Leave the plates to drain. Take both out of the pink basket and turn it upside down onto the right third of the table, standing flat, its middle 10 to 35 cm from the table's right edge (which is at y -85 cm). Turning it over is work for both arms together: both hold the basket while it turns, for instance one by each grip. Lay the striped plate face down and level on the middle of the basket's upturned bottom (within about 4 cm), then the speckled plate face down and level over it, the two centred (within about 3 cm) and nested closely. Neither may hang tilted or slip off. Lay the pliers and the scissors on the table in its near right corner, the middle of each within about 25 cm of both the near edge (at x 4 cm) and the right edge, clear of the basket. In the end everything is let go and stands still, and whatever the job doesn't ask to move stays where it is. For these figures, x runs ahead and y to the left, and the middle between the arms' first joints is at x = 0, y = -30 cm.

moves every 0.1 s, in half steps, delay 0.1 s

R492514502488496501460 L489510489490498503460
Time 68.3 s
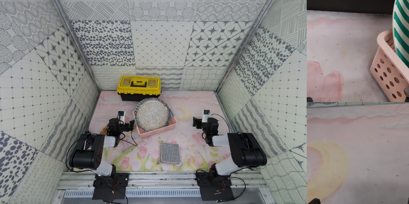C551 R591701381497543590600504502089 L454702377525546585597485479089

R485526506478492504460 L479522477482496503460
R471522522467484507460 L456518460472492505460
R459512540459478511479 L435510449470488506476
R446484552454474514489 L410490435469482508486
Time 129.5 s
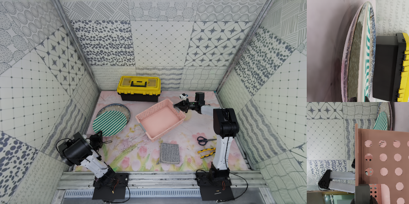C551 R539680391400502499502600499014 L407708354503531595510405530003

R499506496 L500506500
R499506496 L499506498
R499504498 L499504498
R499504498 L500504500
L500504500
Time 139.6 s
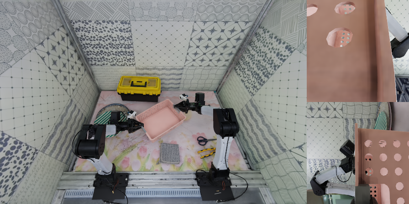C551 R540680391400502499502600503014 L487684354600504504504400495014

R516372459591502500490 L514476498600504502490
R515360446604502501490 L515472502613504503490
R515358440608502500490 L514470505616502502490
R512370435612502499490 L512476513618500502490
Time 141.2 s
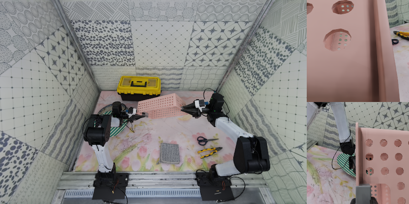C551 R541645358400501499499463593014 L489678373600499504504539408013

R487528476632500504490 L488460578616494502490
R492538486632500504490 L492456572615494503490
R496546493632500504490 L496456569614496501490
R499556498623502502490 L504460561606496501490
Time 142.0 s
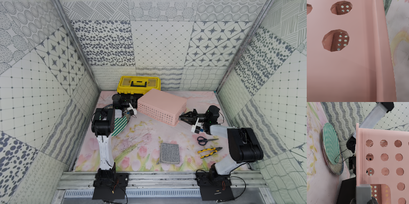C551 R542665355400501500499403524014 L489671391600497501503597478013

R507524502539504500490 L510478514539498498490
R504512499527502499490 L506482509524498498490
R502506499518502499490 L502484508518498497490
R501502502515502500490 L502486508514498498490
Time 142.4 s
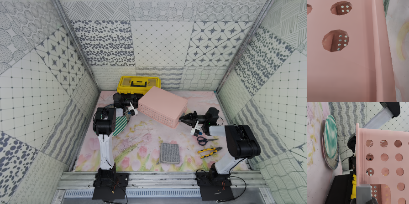C551 R543669355400501501499400509014 L490670392600496500504600493013

R501500502511502501490 L502488508510498497490
R500498500510502499490 L500488506508498498490
R500498500508502500490 L500490506508498498490
R500498500506502500490 L499492504506498498490
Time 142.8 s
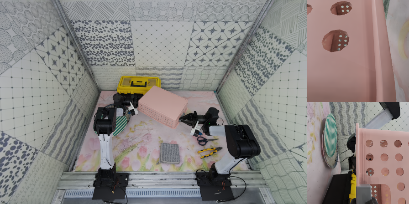C551 R543669355400501501499400506014 L490669393600496499504600496013

L499496504
L499496504
L499498504
L499498504
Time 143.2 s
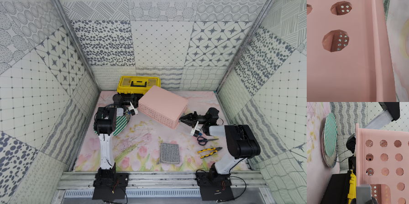C551 R543669355400501501499400504014 L490669393600496499504600498013

L499500504
L499500504
L499500504
hold
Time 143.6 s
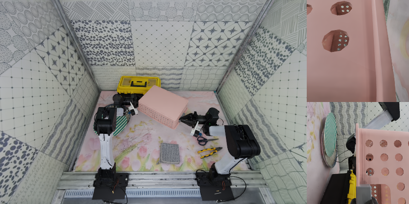C551 R543669355400501501499400504014 L491668393600496499504600498013

hold
hold
hold
L499498502500498500516
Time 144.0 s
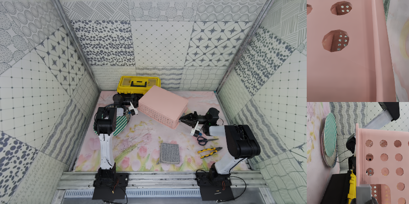C551 R543669355400501501499400505014 L491669393600496499504600498013

L499498502500498500516
L492498502500496500513
R500500508504506501490 L486500495498498501500
R500500508504504501490 L470498496494494500500
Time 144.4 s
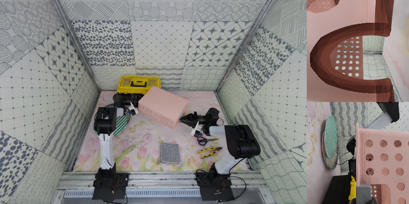C551 R543669354400501500499400506014 L490669394600495501505600500028

R500500508504504501490 L451500496488488501500
R507506517502514499490 L420494496467478499500
R514512529500524500490 L399484494449472495500
R533526545498542499490 L376460484425462489500
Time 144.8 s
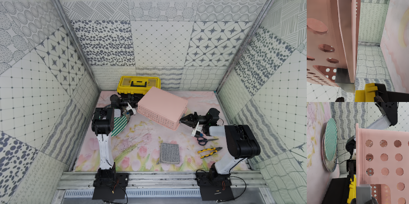C551 R543669353400501497499400504014 L482671396599495512506599492028

R550534557495558497490 L365450474404454480500
R574546575494578493490 L362458442385446471500
R590554588493592489490 L366472416376442463500
R598558602493600488490 L384508382370440454500
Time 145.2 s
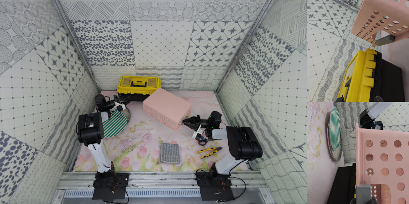C551 R549675354401502513499400509014 L459663394590498543523588458028

R604560609490604484490 L399534361370438446500
R601552616491600484490 L429566341372440439500
R602546618493594483490 L451580331379440433500
R595542607496582486490 L472586342389442424500
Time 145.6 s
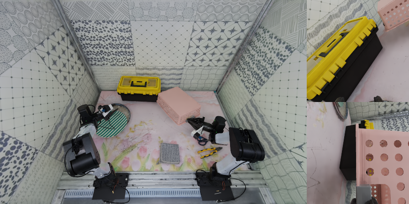C551 R560683365413509548499401516014 L439665376568514572560547435028

R590546596499572488490 L482584356399442415500
R577544581503556489490 L481574391412442401500
R570536570508544490490 L475562415423438390500
R564532562510534491490 L470550442435434381500
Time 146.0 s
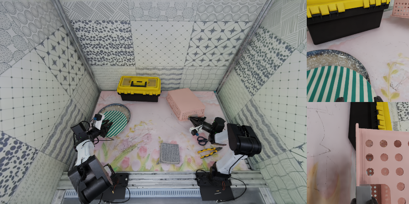C551 R568693373426516565499403523014 L431678357547531583588491453028

R559528559512530491490 L465540453444432374500
R556522553514526490490 L461532463453430370500
R552520548512526491490 L458524466461428370500
R548520541509524494490 L459520470474432381500
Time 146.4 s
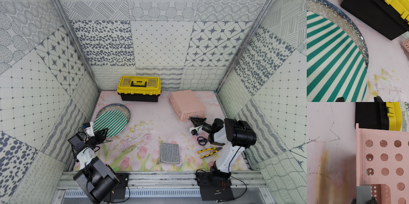C551 R572699377429517568499403523014 L421689349531536588575433501028

R543518536505524495490 L458516474486436394500
R538512533503522495490 L464520481496448416500
R535508532501522496490 L467526486503460433500
R535508530501522496490 L483534492507476455500
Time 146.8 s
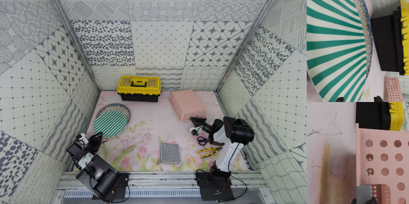C551 R573701378430516569499402521014 L413697343516537592528409532028

R535508530501522496490 L495536495509488471500
R535506530501522496490 L508524498510496483500
R535506530501522496490 L512514499509500487500
R532506529501522496490 L512494499511504495500
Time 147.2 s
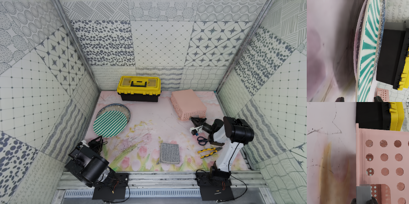C551 R574701378430516570499402521014 L412707341513538591506408538028

R527504524499518496490 L513486501512504497500
R521504517499516498490 L513482501512506499500
R515502510499512498490 L515484500512506497500
R508502506499506498490 L516486500512506497500
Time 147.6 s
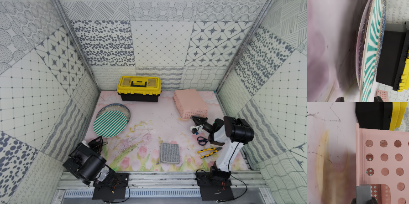C551 R577702381435517574499402521014 L411708342512538592506407537028

R502502501 L516486498512506497500
L516486498509506495500
L513486501509506495500
L511488501505506497500
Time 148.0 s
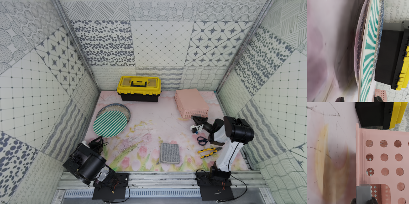C551 R578702382437517576498402520014 L412707341513536593506407535028

L506492500
L504496499
hold
hold
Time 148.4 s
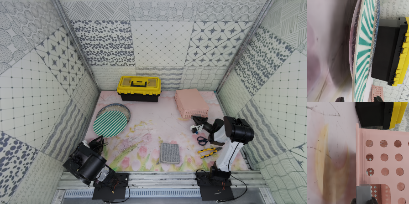C551 R578702382437517576498402520014 L413706342516533593505406533028

hold
hold
hold
L496500501
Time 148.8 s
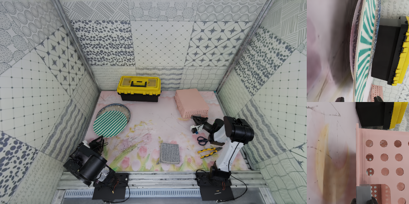C551 R578702382437517576498402520014 L414706341516534593504406533028

L495498503
L495498503
R498520494486500502514 L488496509502496506500
R499538490473500501507 L483494515505494509500
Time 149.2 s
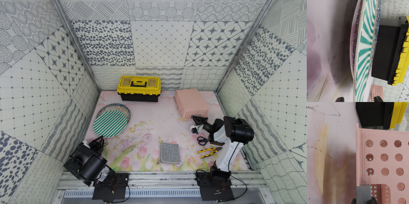C551 R578702382437517576498402520014 L414706341516534593505406533028

R500550485461502500505 L481496522505494511500
R500546485456500499500 L484502527503492510500
R499538488456500497500 L492508531502494506500
R496538486453498496500 L495510535501494504500
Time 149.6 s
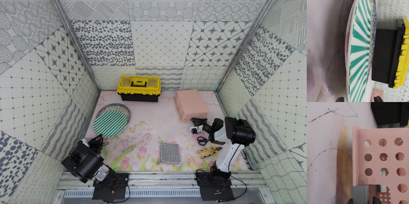C551 R578708380438530572498407537020 L411705344514532594509405531028

R499530482462496496500 L501516535500494500500
R502520477468494496500 L505516534499494498500
R512510466477494500500 L503514528499494498500
R522500457482496503500 L502512524499494498500
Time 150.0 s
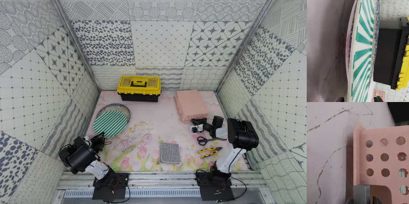C551 R579712379438543565495415552020 L413708350515533593509406532028

R530478449485502506500 L500508516
R526460441484502509500 L503508512498496499500
R516434436481508515500 L498504509
R513420432477514521500 L499504504
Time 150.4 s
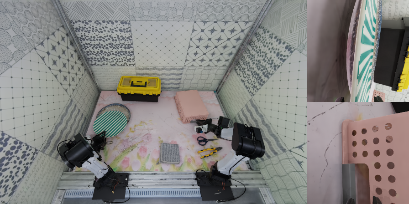C551 R586706375442547567496417555020 L414710352516533593508406532028

R511418447462530537500 L497504503
R511426462448544555500 L499504502
R512438484434556571500 L499504502
R521440503426566580500 L499504502
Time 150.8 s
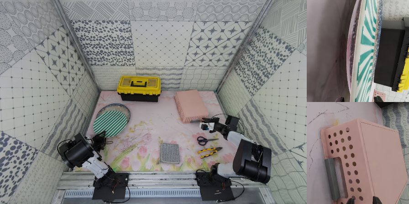C551 R590690369447546571515423562020 L414710352515533593508406533028

R525438510426574586500 L499504502
R525438510427578590500
R523436502429580591500
R520432499432582593500
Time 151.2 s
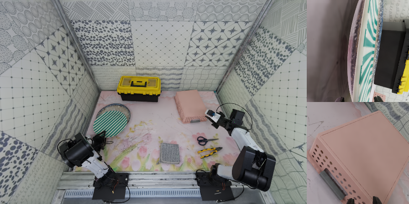C551 R594678373454550573560457567020 L414710352514534593507406533028

R519426493436584594500
R518426489438584595500
R514424484449578588500
R512424484458572582500
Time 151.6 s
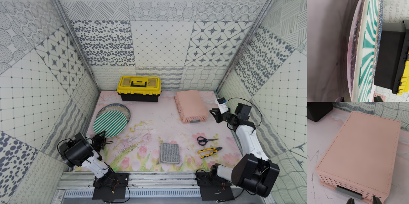C551 R598665373462552577591504542020 L414710353514534593507406533028

R507436486471554562500
R505446488482538542500
R502470493488522526500
R499486496494512516500
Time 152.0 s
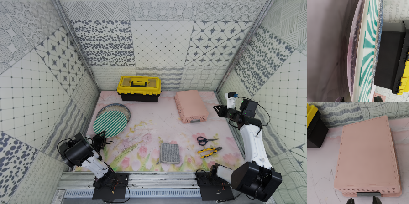C551 R600654372468552579593533516020 L414710353514534593507406533028

R499492498496506509500
R498492499499504504500
R498492499
R498490501
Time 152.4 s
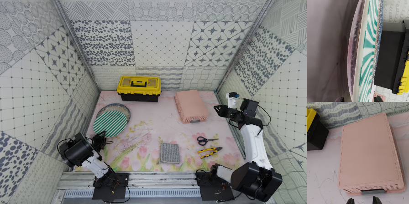C551 R600654371469553579592538511020 L414710353514534593507406533028

R498490501
R498490501
R498492501
R498494501
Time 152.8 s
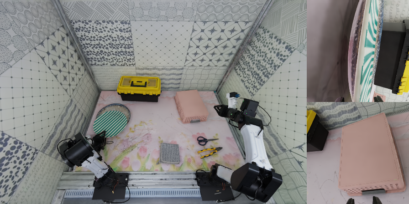C551 R600654371469553579592539510020 L414710352514534593507406533028

hold
hold
L500500500500500500472
L500500500500500500472
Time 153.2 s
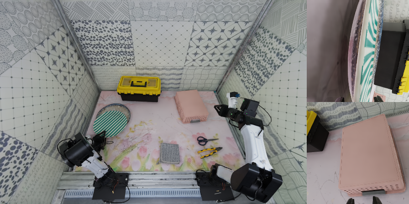C551 R600653371469552579592538510020 L414710352514534593507406533019

L500500500500500500490
L501506498
L501508496
L501510496
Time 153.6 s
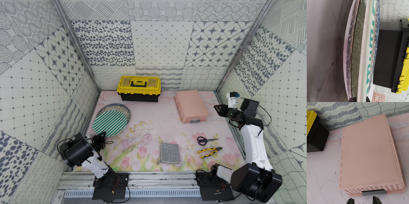C551 R600653371469552579592538510020 L414709353514532594509405531004

L501510496
L501508496
L501508496
L501508496
L501508496
L501506498
L501506498
L501506498
L501506498
L501506498
L501506498
L501506498
L501506498
L501506498
L501506498
L505500497497502495497
L510496497496504493497
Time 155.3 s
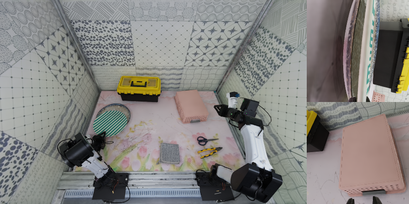C551 R600653371469552579592538510020 L414709353514532594508405531004

L510478497495506491497
L510462499498506492497
L515432508501510502497
L520408520503514512497
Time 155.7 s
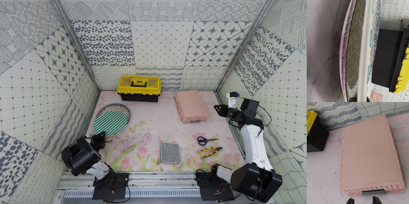C551 R600653371469552579592538510020 L415706352515535592505406535004

L538382533507522525497
L554360546512530538498
L576328552528542557498
L587300555542550572498
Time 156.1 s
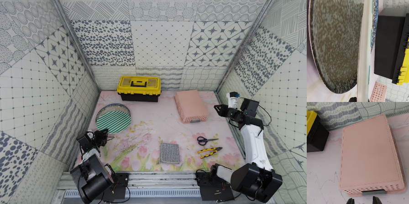C551 R600653371469552579592538510020 L423697354522544587515410542003

L594294551558554584498
L595294547569558589498
L590312550581558594498
L583320556591560600498
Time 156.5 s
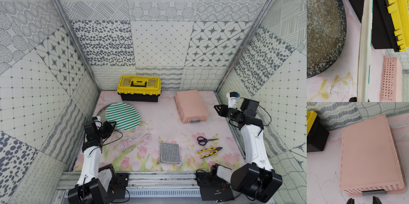C551 R600653371469552579592538510020 L441679358534546582553419524003

L585326562599560600498
L586324568605562598498
L595318568614562594498
L603312568621564588498
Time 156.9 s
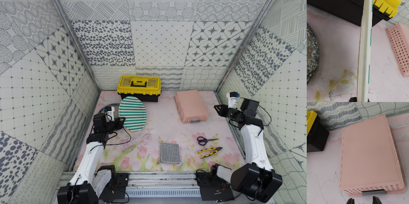C551 R600653371469552579592538510020 L456672362544547576584448484003

L609302568631564581498
L615292573642566574498
L615286581654564565498
L616282585660564557498
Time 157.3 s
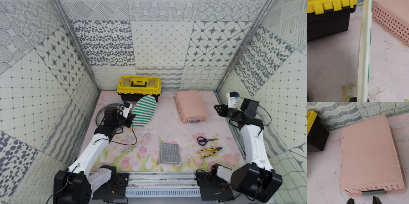C551 R600653371469552579592538510020 L474667367555545570580494441003

L613290590664560549498
L614296587667560542498
L618304578671558537498
L623308566673560535498
